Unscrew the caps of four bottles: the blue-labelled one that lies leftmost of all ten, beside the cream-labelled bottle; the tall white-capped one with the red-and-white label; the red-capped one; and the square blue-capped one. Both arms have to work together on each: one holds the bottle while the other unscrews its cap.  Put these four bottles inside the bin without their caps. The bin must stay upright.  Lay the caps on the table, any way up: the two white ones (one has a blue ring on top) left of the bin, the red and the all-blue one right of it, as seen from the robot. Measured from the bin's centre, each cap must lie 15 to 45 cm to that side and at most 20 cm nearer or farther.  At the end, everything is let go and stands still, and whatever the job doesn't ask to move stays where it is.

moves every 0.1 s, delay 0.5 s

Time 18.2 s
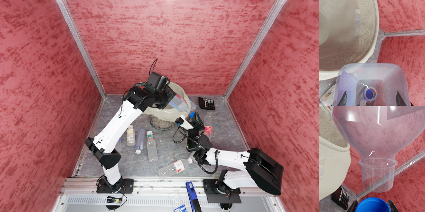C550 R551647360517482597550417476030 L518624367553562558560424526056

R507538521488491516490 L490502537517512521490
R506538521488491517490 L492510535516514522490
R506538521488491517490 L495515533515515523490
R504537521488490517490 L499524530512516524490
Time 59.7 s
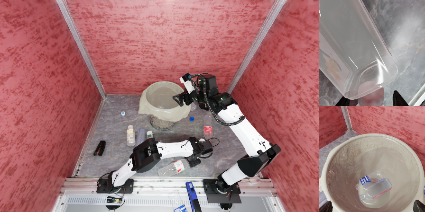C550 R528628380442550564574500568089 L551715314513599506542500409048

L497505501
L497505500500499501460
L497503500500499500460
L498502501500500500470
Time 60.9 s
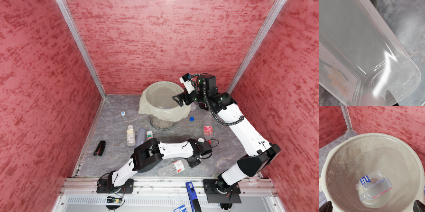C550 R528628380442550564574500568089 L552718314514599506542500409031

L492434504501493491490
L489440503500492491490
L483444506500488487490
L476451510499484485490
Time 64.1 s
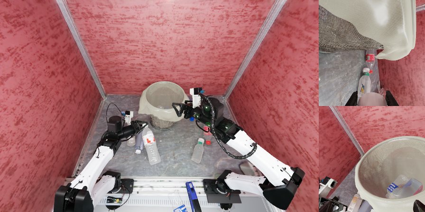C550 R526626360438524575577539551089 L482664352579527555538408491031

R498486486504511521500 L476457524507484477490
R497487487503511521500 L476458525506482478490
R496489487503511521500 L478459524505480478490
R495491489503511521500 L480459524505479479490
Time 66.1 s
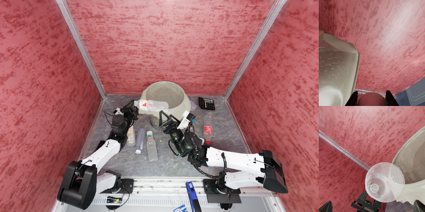C550 R509629345461487591552578534089 L465647380523491597464407500031

R499503495 L501484499505500499490
R499503495 L501492498
R500503496 L500494498
R501503498 L500495499
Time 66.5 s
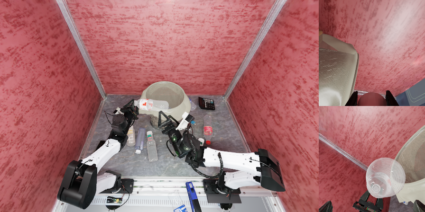C550 R508629345464485592550580533089 L465645381522491597464407499031

L500496499
L500497499
L500497499
L500498499
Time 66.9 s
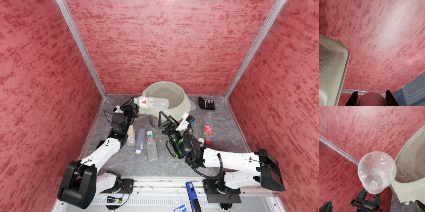C550 R508629344464485592549581533089 L465641381522487597463407496031

hold
hold
R499498503
R498498507
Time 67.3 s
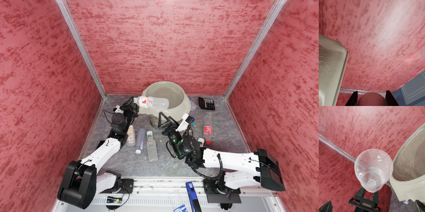C550 R508630344464485592549581532089 L465641381522486597462408495031

R496497517
R493496525
R489494532
R486492533
R484492532
R483492531
R486494525500497499500
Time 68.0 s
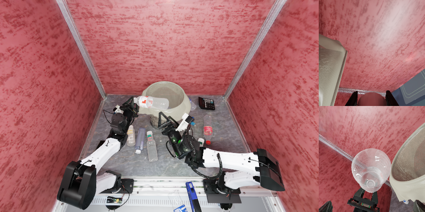C550 R508630345464485592549581532089 L465640381522485596462408494031

R488495519
R492497511500498499460
R494497508500498499460
R496498506500499499460
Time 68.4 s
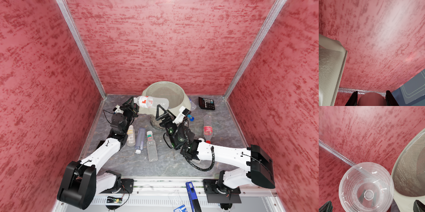C550 R505629355466485593549581531089 L465640381522485596462408494031

R497498506500499499460
R497498506500500499460
R497498506500500499460
R498499505500500499460
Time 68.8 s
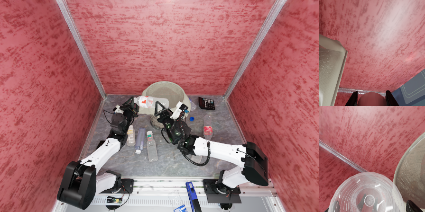C550 R503628360464485592548581532063 L465640381522485597463407494031

R499499504503499498490 L502500500496503501490
R499500503506498497490 L503501499492505503490
R499499501510497494490 L504502499486508507490
R498502499513495491490 L506505498481510509490
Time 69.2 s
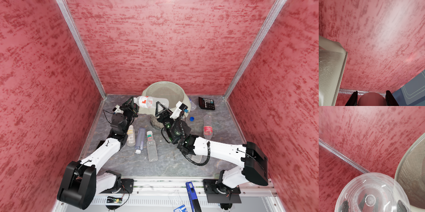C550 R502628360464485592548581532052 L465640381521486597463407494031

R499505499515495489490 L507512498477512511490
R498509498516494487490 L507518497474512511490
R496511498517494486490 L506521496473512511490
R495511497517494486490 L505521495473512511490
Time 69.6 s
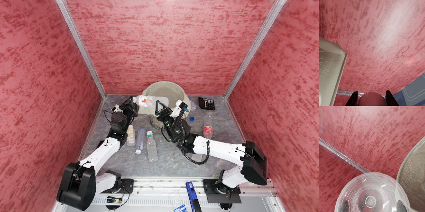C550 R502626361463482591548581535052 L464639381520489597464407497031

R495511496517494485490 L505522495473512512490
R495513497516495484490 L506525496472512512490
R494515496516495484490 L505528495471512512490
R493516496516495484490 L503528494471512513490
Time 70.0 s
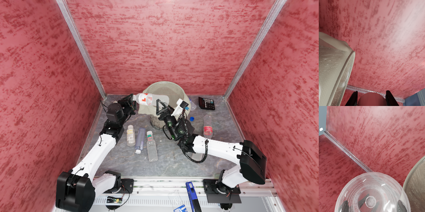C550 R502624362458473587548574546052 L464636382527504596472405512031

R492517495516494484490 L501528493471512513490
R492516495516494484490 L500528492472511513490
R492516494515493485490 L498528491472511513490
R491517493515493485490 L497528489472511513490
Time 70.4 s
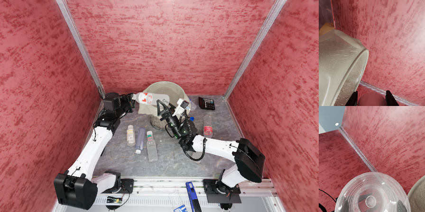C550 R503622362450460577550560563052 L465635381534530589484408537031

R491517492515493485490 L497528489471511513490
R490517492515493485490 L496528487470511513490
R490517492515492485490 L495528486470511513490
R489518491515491485490 L494528484469511513490
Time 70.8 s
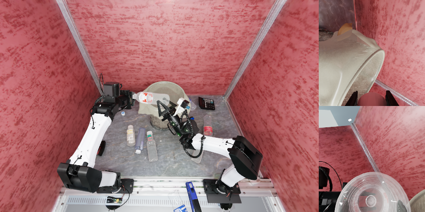C550 R503622362444453568552544574051 L465636382536552577497418557031

R490517490511492487490 L490529485475508510490
R492515489506494490490 L487528486481505507490
R493513489502495493490 L485528487486503505490
R497510491501497495490 L486523492490502503490
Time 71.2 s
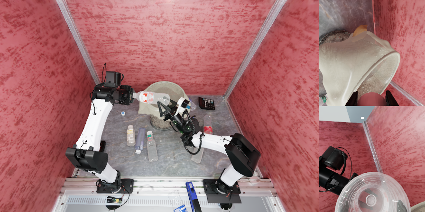C550 R503622362437448557552527581051 L465637383535571561512432572031

R500508492500499497490 L487521497492501502490
R501507492 L488521500492501502490
R502507493 L487521501492501502490
R502506494 L491521500492501501490
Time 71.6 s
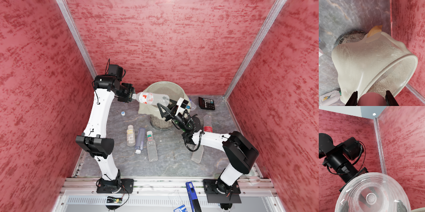C550 R502623362430448548549513586051 L464639382533582547522445581031

R502504494 L493520500493501501490
R503501493 L495519498493501501490
R503500493 L496519498493501501490
R503498494 L496519498492501501490
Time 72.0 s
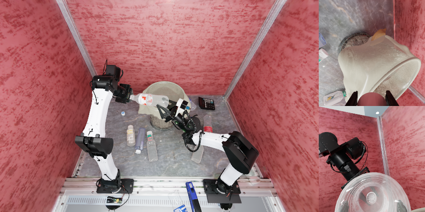C550 R502624361428448546548512587051 L461640382532583546522446581031

R503495496 L496519498492501501490
R503495497 L496518498492501501490
R502497499 L497515497494500501490
L498510497496500501490
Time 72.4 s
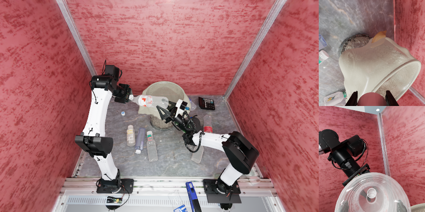C550 R502626360427451547547512587051 L460641382532583546522446581030

L499504497
L500498498
L499497499
L499497500
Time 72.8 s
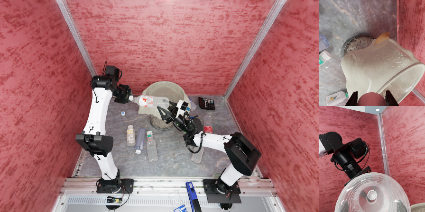C550 R503626359427451547548511587051 L460644383533585542523450583030

L500497500
L500497500
L500497500
L500497500
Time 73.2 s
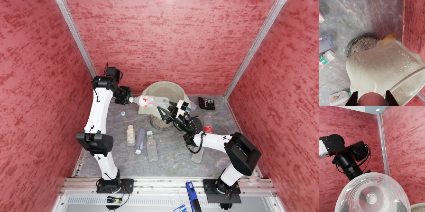C550 R503626360427450547548511587051 L459646382532586539524453585030

L500497500
L500497500
L500497500
R503495502499502499490 L498501501502501502490
R506491505499505498490 L495504502503502504490
R514481512497510494490 L489513504506505509490
R520474519495515491490 L484521506508507514490
R515479517495512492490 L486515507508506512490
R517483525492514489490 L483514512511508514490
R515493532488515485490 L480517515514509516490
R515502540483515481490 L476525513514510519490
R516503540481514480490 L474525516516511521490
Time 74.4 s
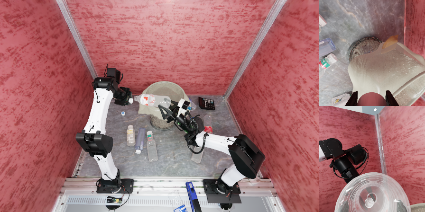C550 R505622360428452550552511585051 L458649381530587539528453584030

R512514539478511479490 L473522520517512522490
R508525538476508478490 L473521521518512522490
R504536536474505478490 L473520521518512522490
R500543536473503478490 L473520521518513522490
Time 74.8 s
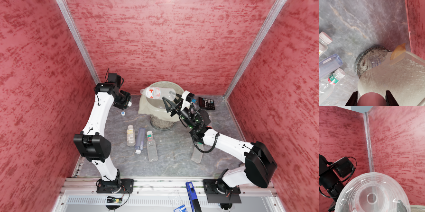C550 R510614364432458560562510578051 L455655382523588541538453579030

R495552535471501479490 L474518522519513523490
R493558533470499479490 L474518522519513523490
R493558528470498480490 L474517522519513523490
R494555525471498481490 L474515522520512523490
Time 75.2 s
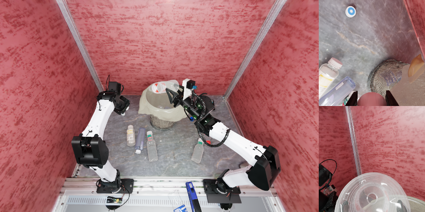C550 R515610375435481574573511567051 L447668384511587548558455568030

R494553522472498481490 L473514523520512523490
R494552520472498482490 L474513523520512523490
R494553518472499481490 L475511523520513523490
R495555516472499481490 L475512523520513523490
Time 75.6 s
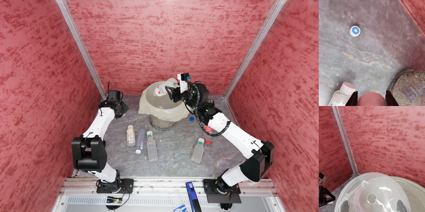C550 R515619386438511577578513561051 L440679386501582557574461555030

R496557512473500482490 L476515522519513524490
R497560508474500484490 L476519522519513524490
R498563502477500487490 L478522521517512523490
R497564498479500490490 L479521521517512521490
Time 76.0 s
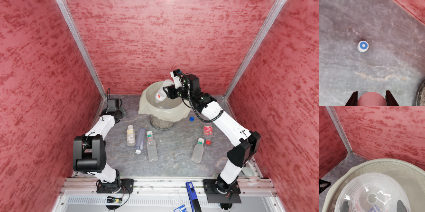C550 R512629394441538572580514558051 L433689388494575566586471541030

R496563496482500493490 L485520521516510517490
R492558499485500496490 L490520519514508513490
R493545500488500498490 L496510515512506509490
R490542502490500499490 L499509512510505505490
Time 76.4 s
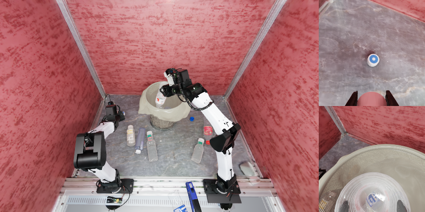C550 R508640400448559562582514556051 L426698392488564576595485527030

R488539502491499500490 L499509510508503503490
R487539501491499500490 L499516508506502502490
R487533501492499501490 L500516504503502501490
R488531500492499501490 L500513503503502501490
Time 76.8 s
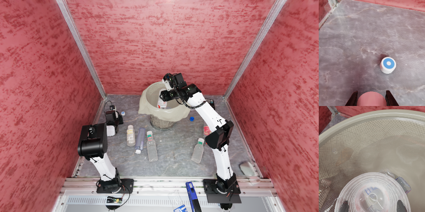C550 R508655399454571553584515553051 L421709395486556582598497519030

R488531499492499501490 L500509503504502501490
R488534499491499501490 L500510503504501501490
R487536499491498500490 L500512501
R487539498490498500490 L500511501
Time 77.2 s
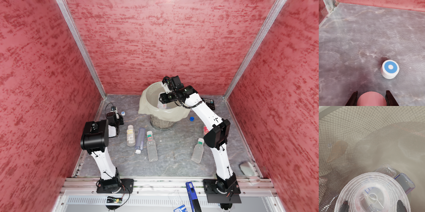C550 R507662400455574550584517551051 L420713398486552584599499517030

R487539498490498500490 L501508500
R487540497490498500490 L500509500
R486538496490498500490 L501510499
R488531496492498501490 L501510499
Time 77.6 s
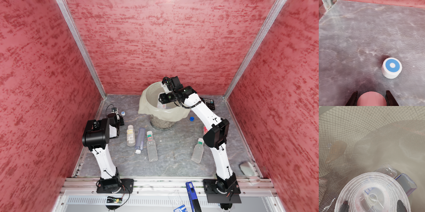C550 R507663401455574550584517551051 L420716399486551585599500517030

R490522497494499501490 L501508498
R491518498494499502490 L501505498
R491516498495499502527 L501504498501501500514
R491516498495499502527 L501505498501501500514
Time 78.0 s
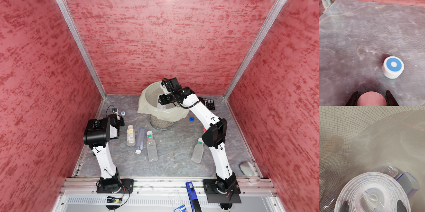C550 R506668401456576547584518550051 L420718399486550586599500517030

R491516498495498501524 L501505498501501500513
R493515498496499501500 L501505497
R496509499 L501505497
hold
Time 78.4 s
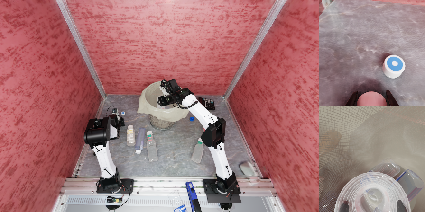C550 R505670401456578545585519550052 L420719400486550586599500517031

R501497500
R501497500
R501497500
R502497500
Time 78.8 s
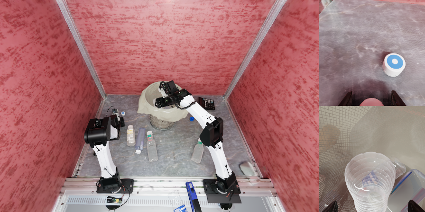C550 R503675400455579541584522550077 L420719399486549586599500516043

R502498500
R502498500
R501497500
R501495500
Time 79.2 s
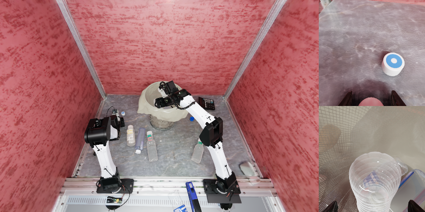C550 R503675400454579541584523550077 L420720399487548586599499516043

R501495500
R501495500
R501495500
R501495500
R501495500
R501495500
R502487499 L500495499
R503479498502500502500 L500490498
R506459495504500505500 L500477495
R510444492506500507500 L501464491
R512430488508501509465 L504452491500501500500
R514423487508501510465 L507446492501503499500
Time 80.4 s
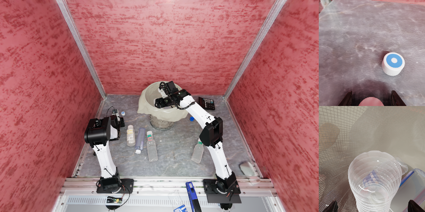C550 R503676400454579541584523550077 L420720399487548586599499516043

R520435485506502506480 L515453490500506497500
R525451484502503502500 L522461488498510496500
R532476479497504496500 L527465487497512495500
R536490476494505493500 L532465486497515494500
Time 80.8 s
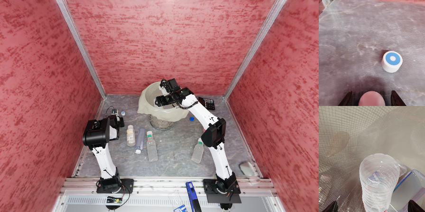C550 R503665398451576544583523551069 L421715397487550586599500516043

R540498474493506490500 L534462487498516494500
R542501474493507489500 L535458488499517493500
R543505475493507489500 L536454490499518493500
R544510475492507489500 L537452491500518493500
